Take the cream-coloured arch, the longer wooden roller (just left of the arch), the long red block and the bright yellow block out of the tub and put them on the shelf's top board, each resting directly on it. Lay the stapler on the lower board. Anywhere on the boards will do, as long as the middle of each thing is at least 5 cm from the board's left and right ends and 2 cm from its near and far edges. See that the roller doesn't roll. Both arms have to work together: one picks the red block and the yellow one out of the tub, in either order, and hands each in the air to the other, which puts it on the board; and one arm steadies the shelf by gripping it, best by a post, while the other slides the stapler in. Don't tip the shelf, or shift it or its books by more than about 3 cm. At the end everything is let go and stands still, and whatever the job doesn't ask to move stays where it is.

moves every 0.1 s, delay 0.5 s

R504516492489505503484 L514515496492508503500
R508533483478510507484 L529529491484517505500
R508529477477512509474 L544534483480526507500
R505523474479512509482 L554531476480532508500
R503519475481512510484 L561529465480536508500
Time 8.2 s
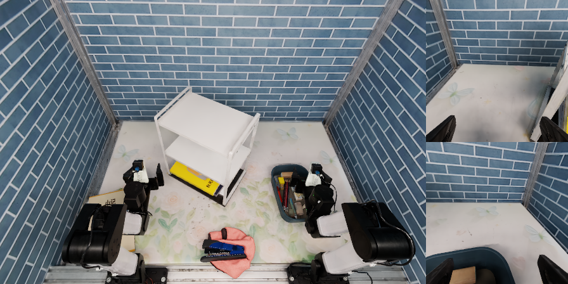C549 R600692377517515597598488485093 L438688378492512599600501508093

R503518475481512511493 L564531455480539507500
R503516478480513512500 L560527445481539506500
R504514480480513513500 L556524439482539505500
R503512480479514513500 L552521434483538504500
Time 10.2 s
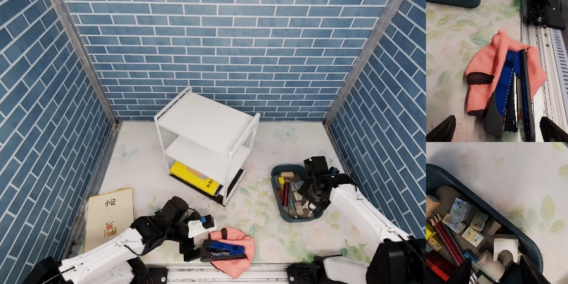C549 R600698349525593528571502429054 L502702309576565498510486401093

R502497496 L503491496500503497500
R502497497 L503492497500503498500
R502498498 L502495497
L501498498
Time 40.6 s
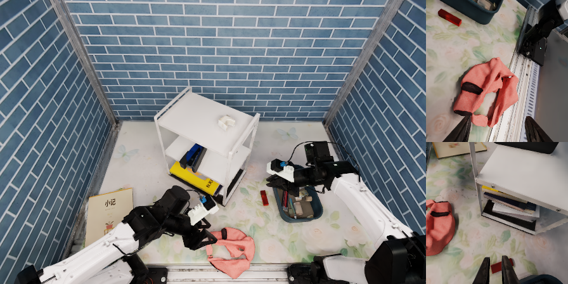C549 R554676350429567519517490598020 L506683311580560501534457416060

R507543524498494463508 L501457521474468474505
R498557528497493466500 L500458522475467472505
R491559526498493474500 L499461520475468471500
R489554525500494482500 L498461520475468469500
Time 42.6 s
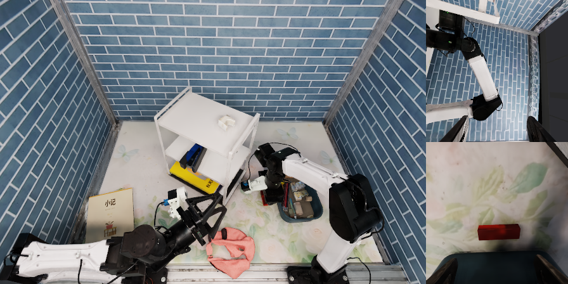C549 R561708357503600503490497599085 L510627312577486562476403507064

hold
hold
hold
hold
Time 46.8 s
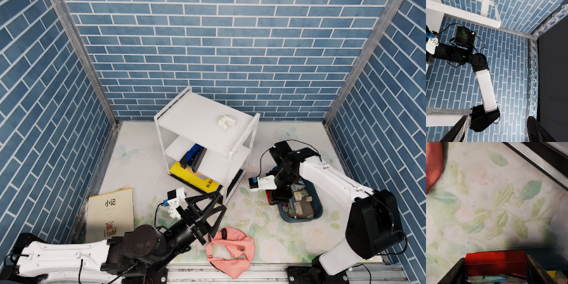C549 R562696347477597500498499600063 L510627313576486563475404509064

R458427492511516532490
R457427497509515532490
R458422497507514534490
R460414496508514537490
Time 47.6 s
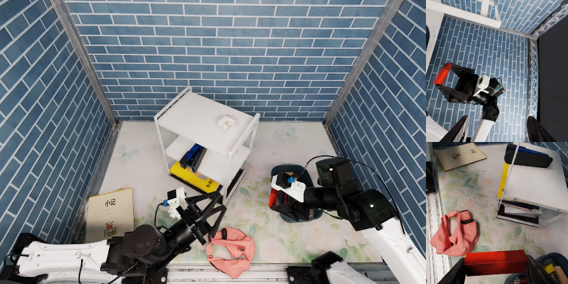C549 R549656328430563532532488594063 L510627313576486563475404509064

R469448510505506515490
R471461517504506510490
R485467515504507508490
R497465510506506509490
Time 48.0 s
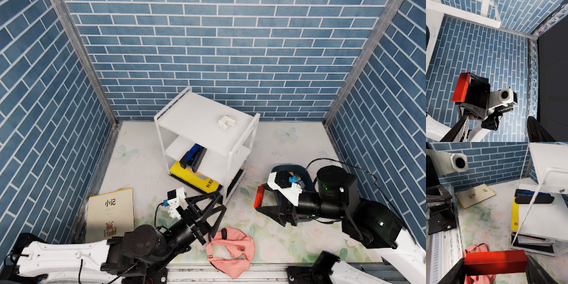C549 R535640319415542532534497594063 L510627313576486563475404509064

R504464507507506510490
R506460504508505511490
R506462504508505511490
R505462504507505511490
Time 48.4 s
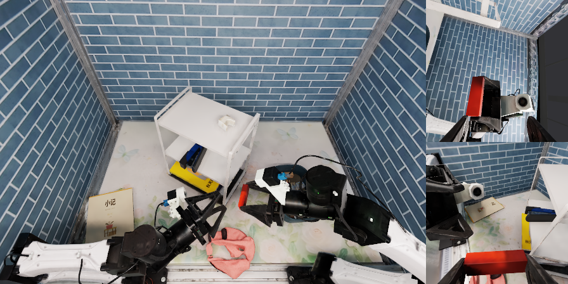C549 R523635318412538529531501595063 L510627313576486563475404509064

R505468503506504509490
R503479502504503506490
R500493502
R499503502
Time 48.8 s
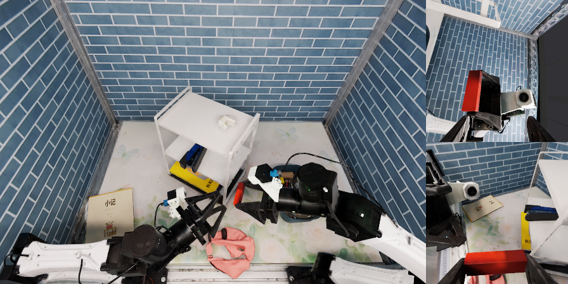C549 R522635320413539530533501594063 L510627313576486563475404509064

R499505501
R499505501
R499505501
R499505500
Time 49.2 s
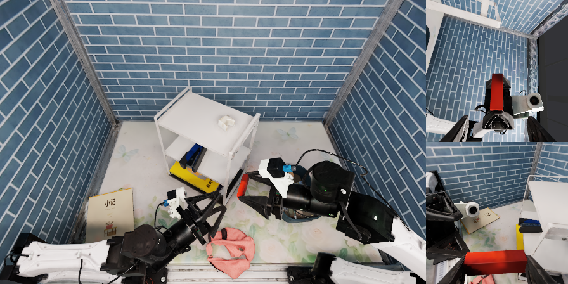C549 R523625320411528535536499593063 L510627313576486563475404509064

R500504500
R500504500
R500504500
R500504500
R500503500
R500504500 L511497503502502502500
R500504500 L523493506504505503500
R500503500 L530491514504503504500
R500502500 L531490518503502503500
L526492518502501502500
L520493518501500500500
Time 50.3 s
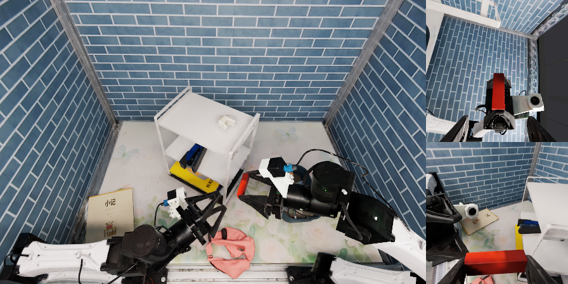C549 R523625320411528536537499593063 L510627313576486563475404509064

L512494511501500499493
L505492505501500497493
L501490501501500497486
L500491502501500497486
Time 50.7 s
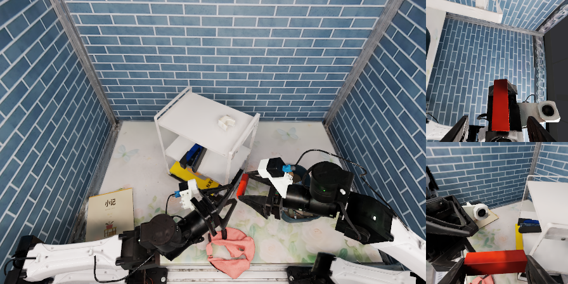C549 R523626321411528536537499593063 L519627318577490563482402507064

L500492502501500497486
L500493502501499498486
L500495502501499498486
L501496502500499499486
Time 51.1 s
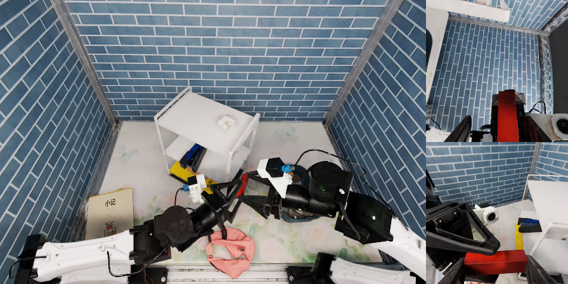C549 R523626321411529535537499593063 L523628321578492563485401507056

L500498502500499499486
L500500502500499500486
L499500501500499500487
L499500501500499500488
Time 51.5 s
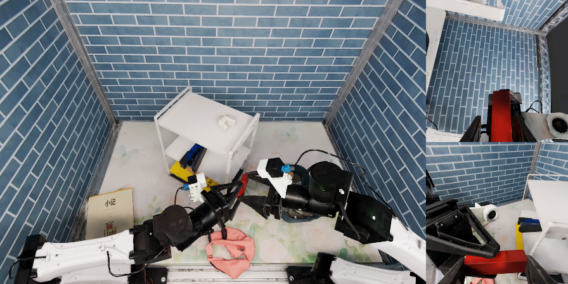C549 R523626321411529535537499593063 L523626321578491562483402506034

L499500501500499500488
hold
hold
hold
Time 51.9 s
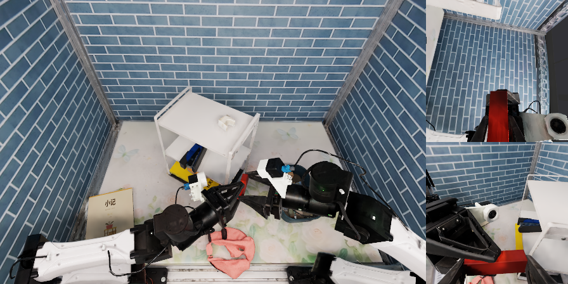C549 R523626321411529536537498593063 L523626322578490562482402506021

hold
R500500500499500500521
R500500500499500500521
R500500500500500500514
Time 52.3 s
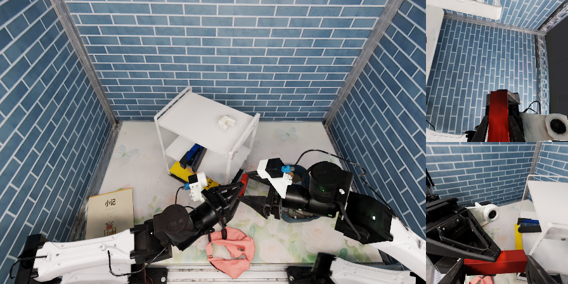C549 R523626321411529536536498593063 L523626322578490562482402506020

hold
hold
hold
R500504497501497498500
R500509493500495496500
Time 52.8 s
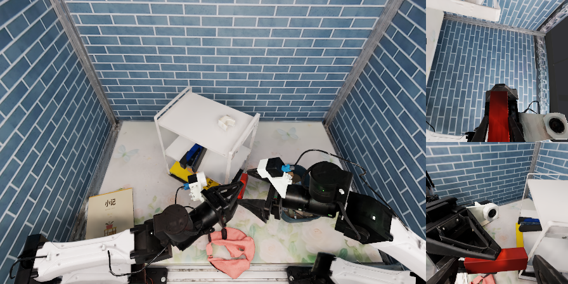C549 R523627321411529536537500593082 L523626322577490563482402506020

R510511486503491493500 L504510497500503505490
R519510480506487491500 L506519495501505511490
R525524497507488485494 L504524498504506520490
R527537516507490479494 L501527502506507529490
R528552533504491474488 L490517512509507534490
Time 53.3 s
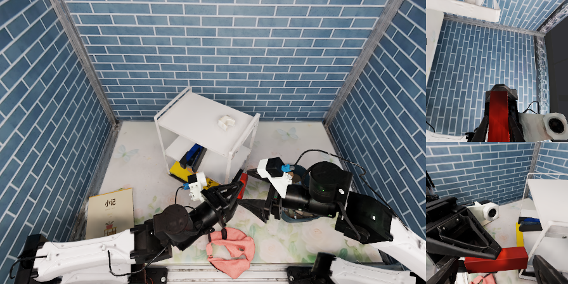C549 R523627320411530535537500593083 L523626322577490563482402506020

R528562537501489471491 L481510518510507537490
R533564537498487472488 L472506519511508539490
R538559532497485474492 L468506516511511542490
R544555534496486476487 L460504530511506543490
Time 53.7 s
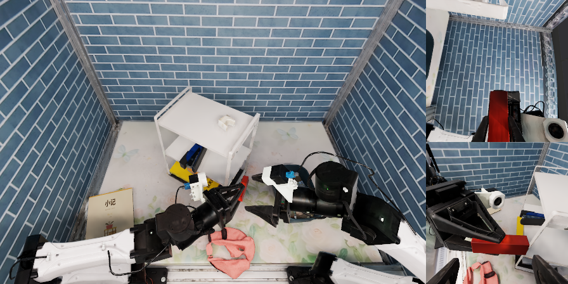C549 R529631320412537531530492595079 L524629322579496561491400504020

R547550535496487477490 L454502546512499544490
R550552537494489475491 L460510546512498545490
R553555537493490472500 L470516538512500546490
R555554536493489468500 L478522535511503547490
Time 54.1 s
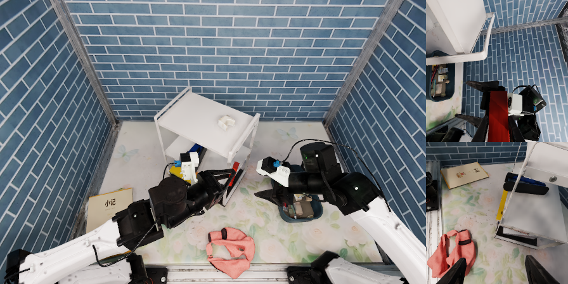C549 R540652337428563529526487596064 L516624332577511562520402493020

R557552536493488465500 L477518537511503546490
R554549538493488465500 L474515545511501546490
R552548540493488466500 L473515549511500546490
R542547535494491473500 L470517552509499546490
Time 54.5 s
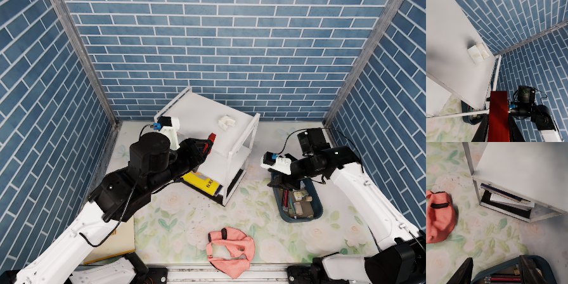C549 R555670353445581519518489598050 L501616349564528572555418483020

R532546531495493480500 L467519553508498545490
R521541510493495488500 L476515549506499536490
R513536497492496493500 L487512544505501528490
R509522490494498496500 L494514542503501518490
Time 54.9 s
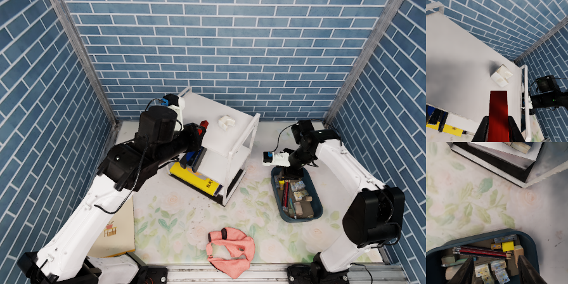C549 R570687369473596510506491599049 L495617363549543576583450475020

R506514489494499498500 L494518542501499511490
R505508491495499499500 L497520541500498507490
R504506492496499500500 L502518540500498504490
R504506491495499500500 L505513530
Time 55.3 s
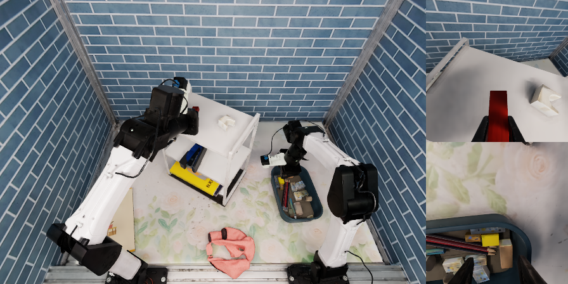C549 R578702378492600504498496600049 L488620381530550581596487473020

R504506490495499500500 L503510520
R503505491495500500500 L500511511
R502505491495500500500 L498513507500499500490
R501504492496500500500 L498515504
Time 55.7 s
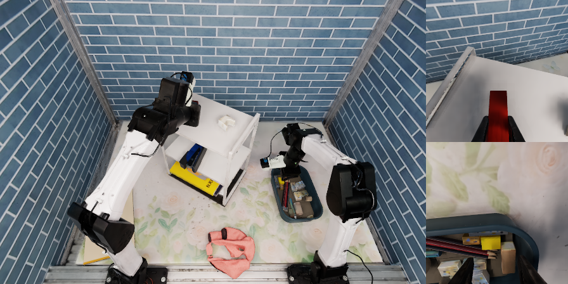C549 R579705378494600503497497600049 L487626394523553581596498474020

R500502494 L497511501
R500501497 L498505501
L498504500
L497504500
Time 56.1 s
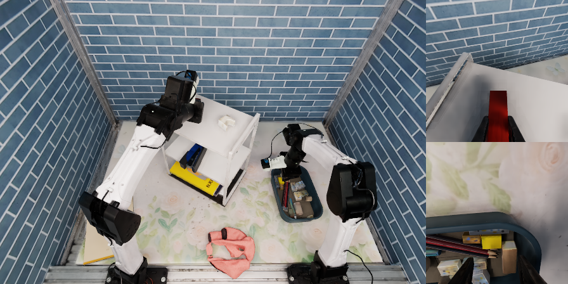C549 R580705377494600502497498600049 L489629400522553582597500474020

L497504499
L498500499
L499499498
L500497498
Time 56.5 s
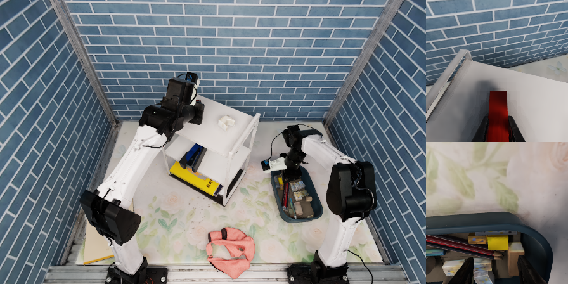C549 R581706375495600499497501600049 L489631401522554582597500474020

L500497498
L500497498
L500498499
hold
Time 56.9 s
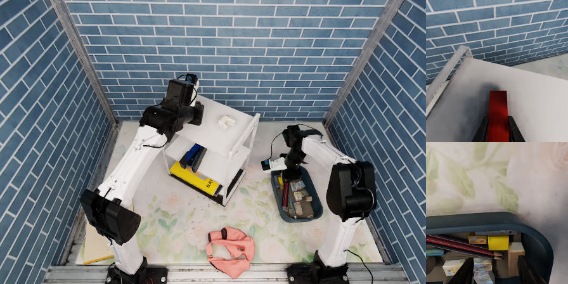C549 R581706375495600499497501600049 L488633402521555581597500475020

hold
hold
R499507505502501500500 L500501500499500500534
R498515509503501500500 L500500500499500500534
R498520508 L498506497497500501523
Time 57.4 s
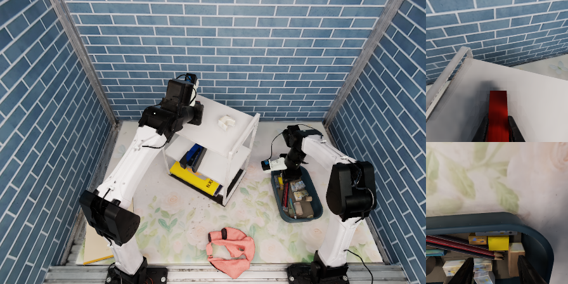C549 R581706375494600499497501600049 L488632401522554581597500475020

R498521505 L497511493494500503500
R498517502501501500500 L496501488494500501500
R498514500500501500500 L495490483495499500500
R498509500 L502469480498498490500
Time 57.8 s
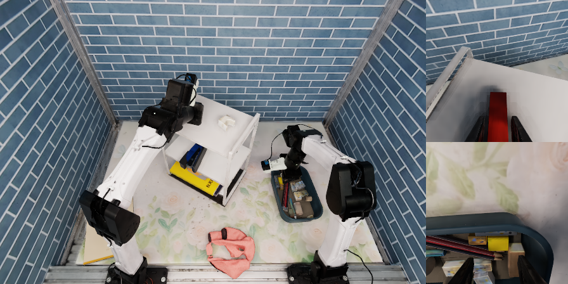C549 R580707376494600499497501600049 L488632401522554581597500475040

R498507500 L509456478501496481500
R498504500501501500493 L519461462498497471500
R498503501501501500493 L527471447494498465500
R498503500501501500486 L532479433490501460506
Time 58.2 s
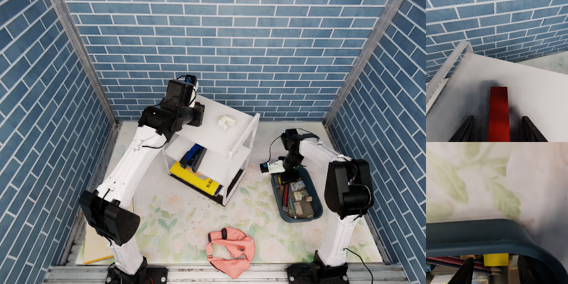C549 R580713376494600499497501600049 L487633399521557580597500475052

R498502500501501500486 L534482431488502458506
R498503501501501500486 L531487434487502456507
R499502502501501500486 L530491438485502456500
R500502502501500500486 L524488447488500455505
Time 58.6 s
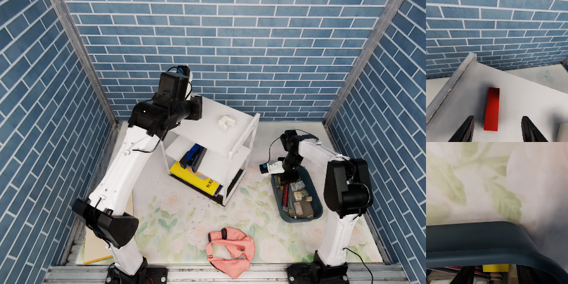C549 R580714376494600499497501600044 L489620393527551582596483479052

R500502501501500500486 L521480457491497453500
R500502497499500500493 L520483457493496451500
R501502492497500499493 L521487454493497450500
R501494490495499499493 L521495453492498451500
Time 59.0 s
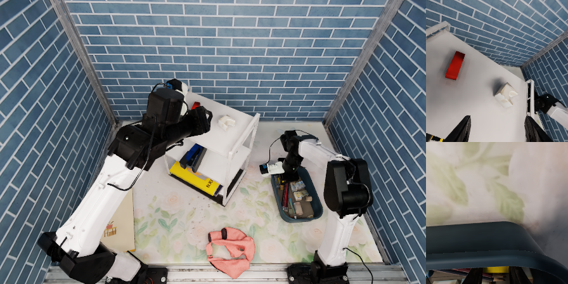C549 R580714375494600498498502600028 L497614369547542577581445480060

R502486489494499499490 L519495456491498451500
R499472491495500502490 L514503460489499453500
R497459494496502504490 L509510462487500455500
R483443499502505513490 L505518465486501462500
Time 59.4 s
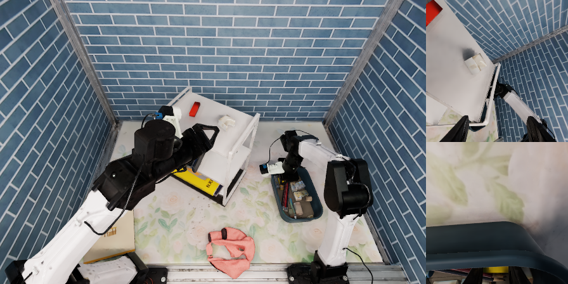C549 R580714375494600498498502600027 L503612349563525573550414486064

R472433501506508521490 L503520466487502468500
R461423488508510530490 L503520473489503478500
R453415477509512536490 L504521479491503486500
R450414466508512540490 L503512490494501491500
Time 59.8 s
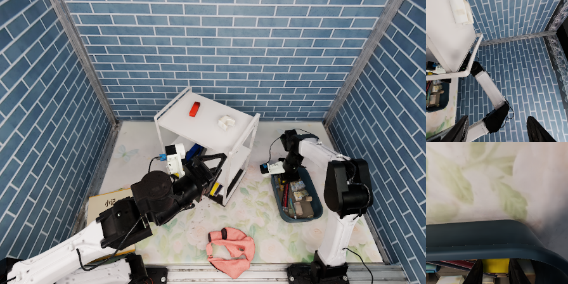C549 R580712374494600495498505600027 L510617331573502568509401494064

R449418459506511542490 L502506497497499495500
R454425459505511540490 L502503500
R458430461504512537490 L503504500
R461430463506513532490 L504507499
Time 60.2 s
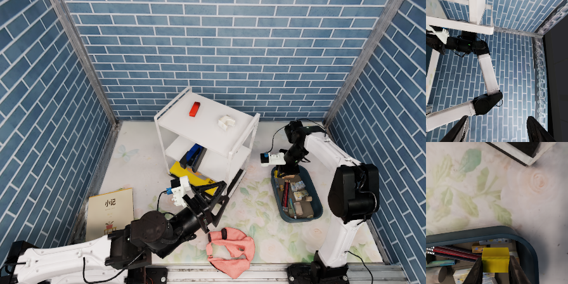C549 R572697375475597502505499600027 L513626317577490563482402506064

R460429463508512529490 L505508499
R459427460509511527490 L505508499
R460427459510511526490 L504507500
R465427458509512528490 L503504499
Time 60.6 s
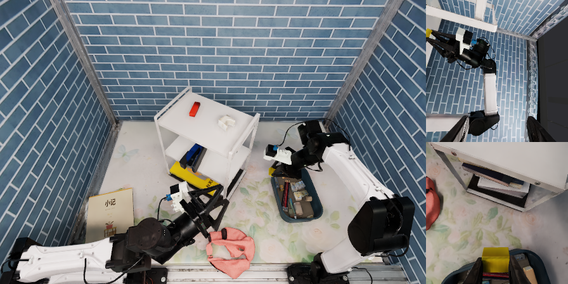C549 R560675362443581514519496598027 L511626316575486565474404509064

R471427459509514529490 L502502499
R479430457509512530490
R483430455510510531490
R478440465508505525490
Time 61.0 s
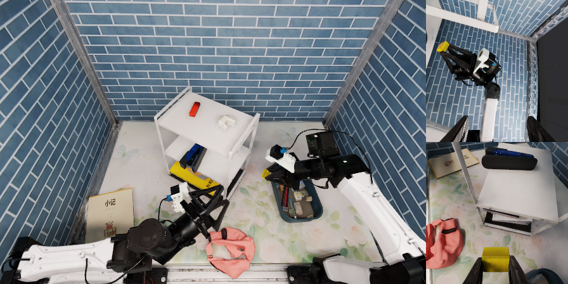C549 R548658348426562527531496595027 L512627316575486565475404509064

R472448476505501520490
R470462496503502513490
R471471508502503507490
R484470511504505507490
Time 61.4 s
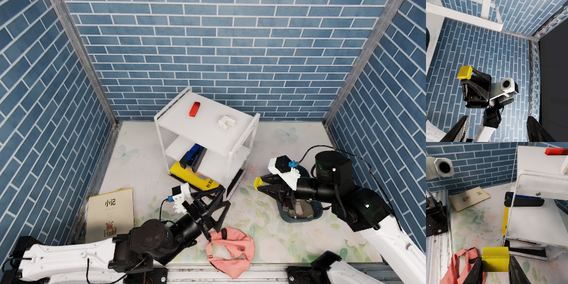C549 R537641329414539534535497594027 L513628316575487564476403509064

R495466508506505509490
R503466504507504509490
R506464501507503510490
R505466500507502509490
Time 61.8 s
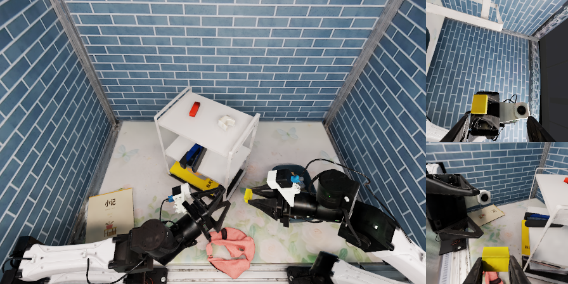C549 R526634317408528528529501596027 L513628316575487564476403509064

R505467500507502509490
R504470500506502508490
R503480500504502505490
R501492501
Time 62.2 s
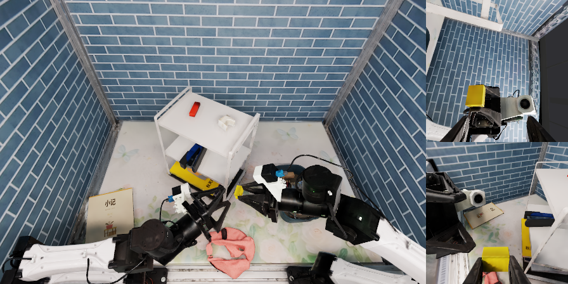C549 R522635321410531529532503595027 L513628316575487564476403509064

hold
R499505500
R499505500
R499505499
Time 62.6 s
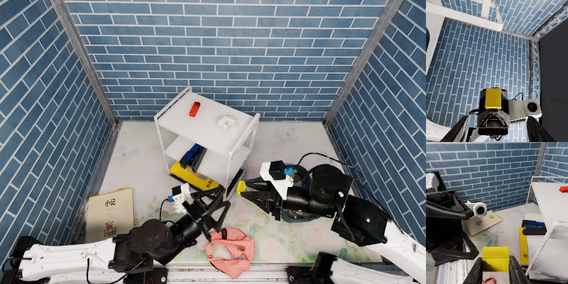C549 R523627320408522532533500595027 L513628316575487564476403509064

R499504500
R500504500
R500504500
R500503500
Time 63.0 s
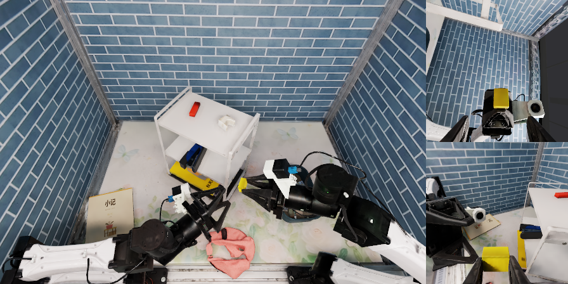C549 R523625320408520533534499594027 L513628316575487564476403509064

R500503500
R500503500
R500503500 L508495503501503499500
R500502500 L517490505501506499500
R500502500 L523488510501506499500
L523484512501505498500
L518485512501504497500
L515487511500502497500
L508487506500502497493
L504486502500502496493
